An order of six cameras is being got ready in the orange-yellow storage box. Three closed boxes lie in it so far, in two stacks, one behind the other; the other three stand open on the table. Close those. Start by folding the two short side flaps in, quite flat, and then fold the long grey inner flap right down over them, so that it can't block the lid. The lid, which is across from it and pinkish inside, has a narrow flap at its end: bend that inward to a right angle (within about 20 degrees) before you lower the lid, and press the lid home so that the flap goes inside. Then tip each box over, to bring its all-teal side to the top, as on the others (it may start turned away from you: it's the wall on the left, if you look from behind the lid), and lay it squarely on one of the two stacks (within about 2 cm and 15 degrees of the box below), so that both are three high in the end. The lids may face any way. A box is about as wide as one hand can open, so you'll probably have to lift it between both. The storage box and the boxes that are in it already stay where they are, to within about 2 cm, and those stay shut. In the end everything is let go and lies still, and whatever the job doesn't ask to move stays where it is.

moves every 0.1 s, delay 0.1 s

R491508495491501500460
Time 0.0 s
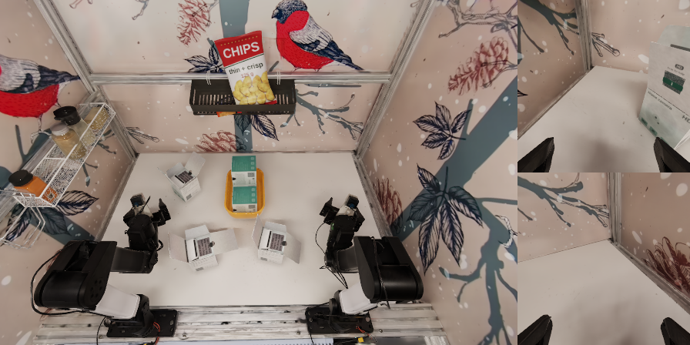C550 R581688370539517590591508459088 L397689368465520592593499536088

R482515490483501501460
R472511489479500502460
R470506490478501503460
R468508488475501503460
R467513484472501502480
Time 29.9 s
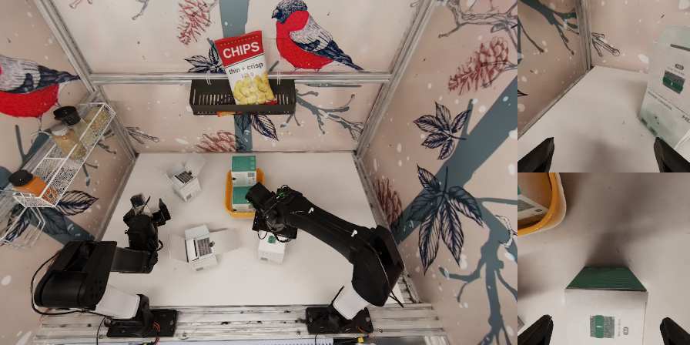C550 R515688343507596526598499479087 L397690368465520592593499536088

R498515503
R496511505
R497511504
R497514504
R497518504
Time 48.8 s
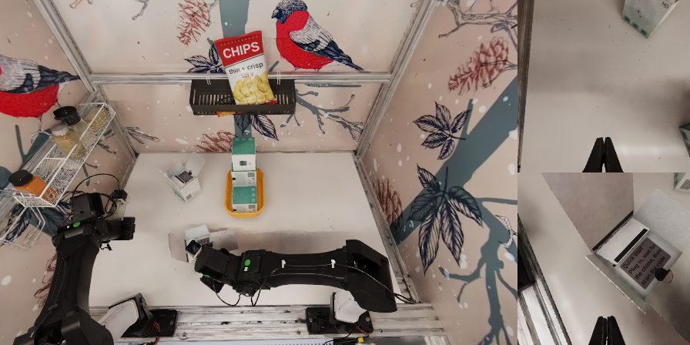C550 R459687312446576537550494586000 L395681341502586551600497502000

R494501492497495500500
R495499494498496500500
R497497496499497501500
R498496498
R499496499
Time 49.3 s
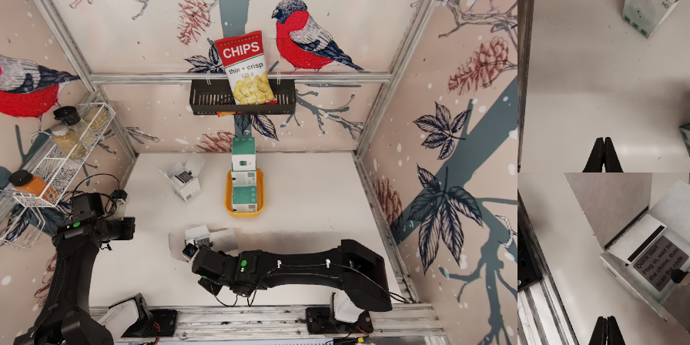C550 R458688310446577532548497588000 L395681341502586551600497502000

R499495499
R499496499
R499496499
R499496500
R499496500
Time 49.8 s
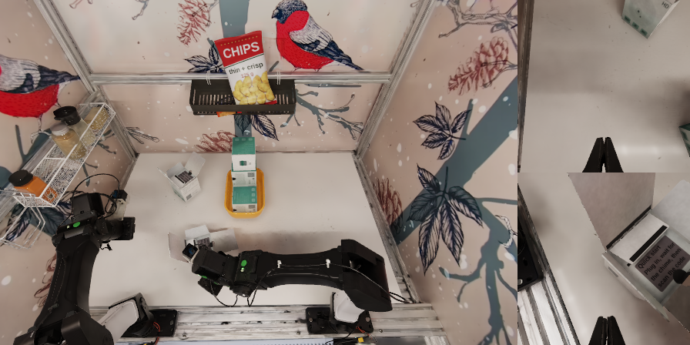C550 R458688309445578532547497588000 L395681341502586551600497502000

R499496500
R499496500
R500496501
R500496501
R500496500
R500497500
hold
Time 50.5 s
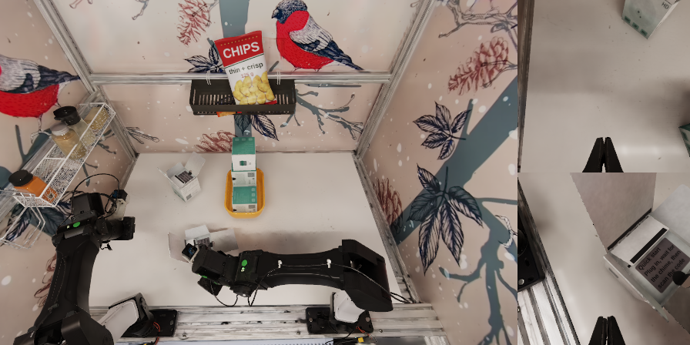C550 R457688309444577531546497589000 L395681341501586551600497502000

hold
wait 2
R498503500498492500500
R494504500497483501500
R496508503497477500500
R499513506498475499500
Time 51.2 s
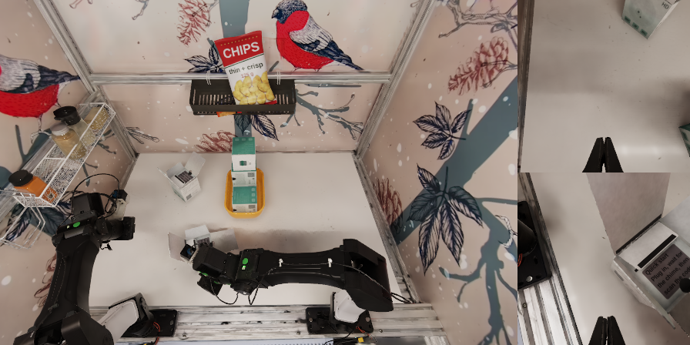C550 R456687309441576525539499592000 L395681341501586551600497502000

R497510515499481498500
R493505524500487497500
R488500533500493497500
R490500525500495497500
R491507522500496498500
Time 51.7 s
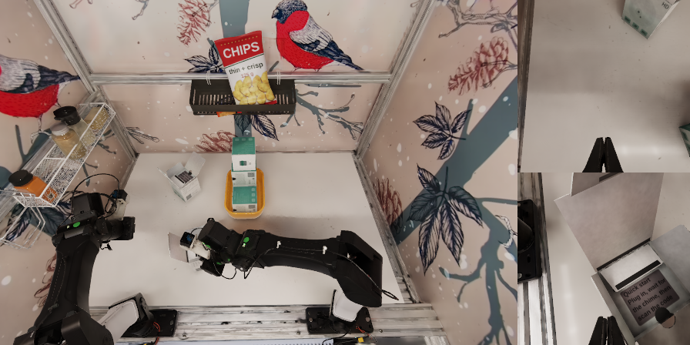C550 R453685319436575517524498597000 L395681341501586551600497502000

R492516521500497498500
R494532519498498496500
R496541516497498496500
R500523517496493496500
R503505519495488495500
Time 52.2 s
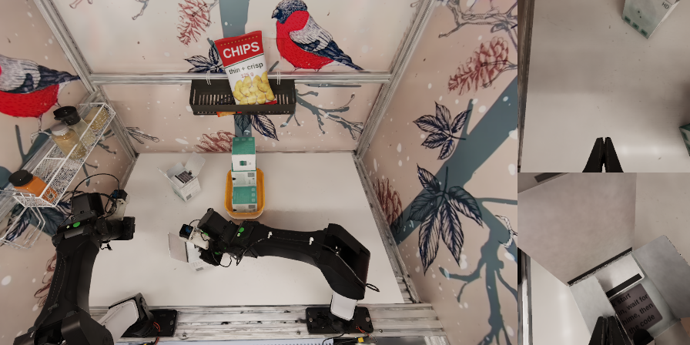C550 R451690326437576516522498598000 L395681341501586551600497502000

R501482528495485496500
R497467532496484497500
R496473530496483496500
R497487525495482494500
R498509519494481492500
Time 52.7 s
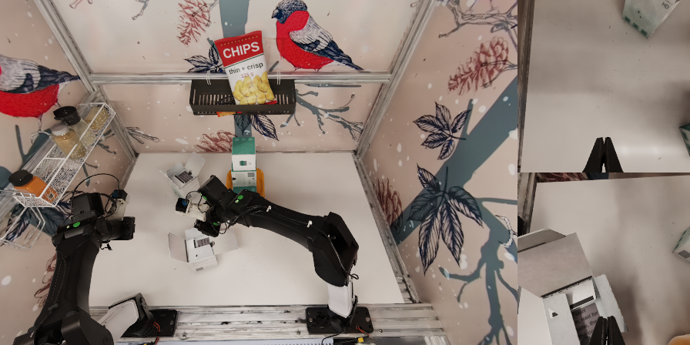C550 R447674342432573510509495599000 L395681341501586551600497502000

R498523515493480491500
R498537510493479492500
R498543508494478494500
R499551505495478495500
R497555505496479497500
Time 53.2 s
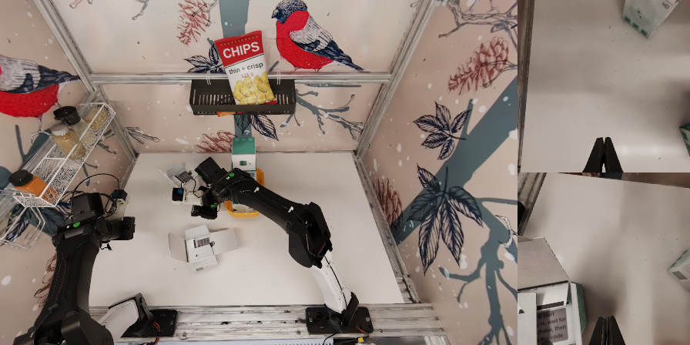C550 R443677351434575496488494599000 L395681341501586551600497502000

R498548502496482498500
R504530488497488499500
R510511476497493499500
R513497466497496500500
R510481463499498502500
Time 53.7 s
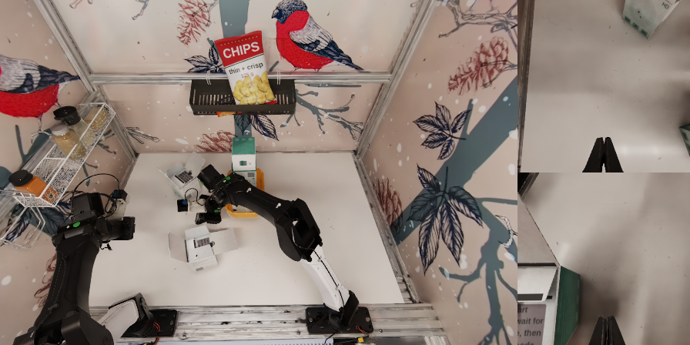C550 R444692350439578485473497596000 L395681341501586551600497502000

R505481464500498504500
R504491467500499503500
R505515474498500502500
R505533479496501500500
R515523493495503503500
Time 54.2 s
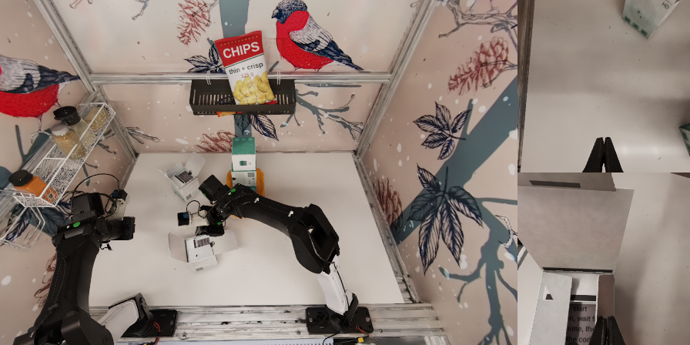C550 R447689337437576484469494595000 L395681341501586551600497502000

R525505505495504507500
R533489512496505509500
R540488515495506510500
R540487515495505512500
R537488510495503513500
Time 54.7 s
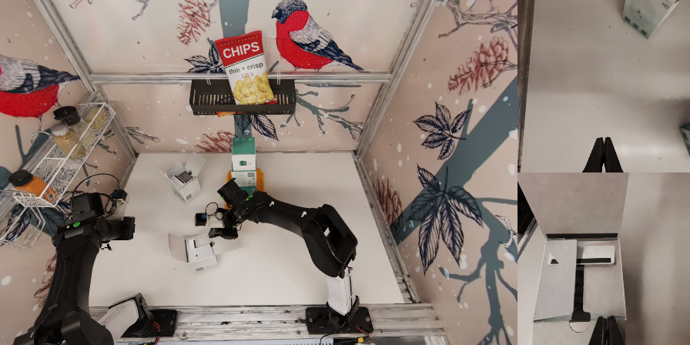C550 R459691339431571487476495597000 L395681341501586551600497502000

R537493508496501515500
R537497506497501517500
R531500503497500515500
R527505501498498517500
R525508500499497520500
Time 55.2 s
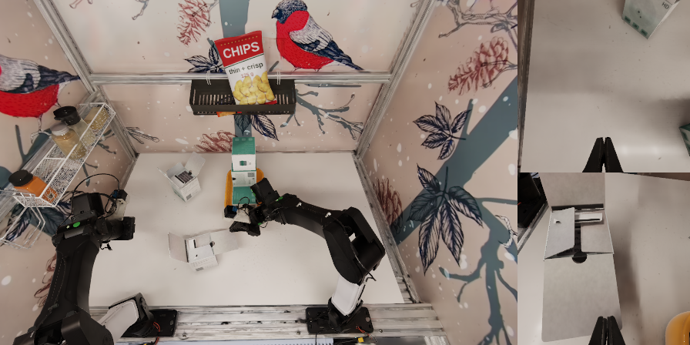C550 R475691345420559491485494599000 L395681341501586551600497502000

R521518493498495522500
R515521490498494523500
R504511492500493519500
R495512491498491517500
R490512491496491516500
